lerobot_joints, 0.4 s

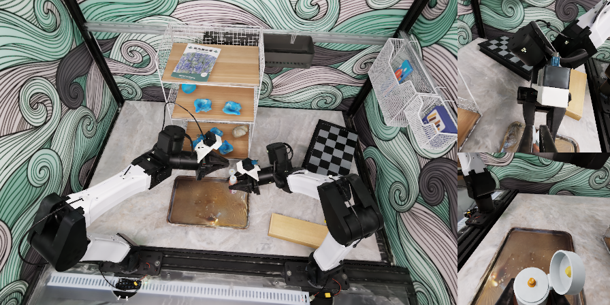R joints 24 99 46 9 -70 -41, 253 -12 137, -16 96 -24, 99 17 -1, 28. L joints -29 78 51 0 46 13, 268 12 239, 17 -93 -31, -97 -22 12, 7. Camera -132 -21 894, 56 3 -83, 6 -100 1
{"right_j1.pos": 24.3, "right_j2.pos": 98.8, "right_j3.pos": 46.2, "right_j4.pos": 8.5, "right_j5.pos": -69.6, "right_j6.pos": -41.0, "right_grip.pos": 30, "left_j1.pos": -29.2, "left_j2.pos": 77.8, "left_j3.pos": 50.6, "left_j4.pos": -0.4, "left_j5.pos": 46.3, "left_j6.pos": 13.0, "left_grip.pos": 7}

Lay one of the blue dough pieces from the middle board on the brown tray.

{"right_j1.pos": 18.6, "right_j2.pos": 91.3, "right_j3.pos": 42.7, "right_j4.pos": 3.4, "right_j5.pos": -67.5, "right_j6.pos": -35.9, "right_grip.pos": 0, "left_j1.pos": -31.1, "left_j2.pos": 79.9, "left_j3.pos": 65.6, "left_j4.pos": -21.7, "left_j5.pos": 24.8, "left_j6.pos": 22.7, "left_grip.pos": 21}
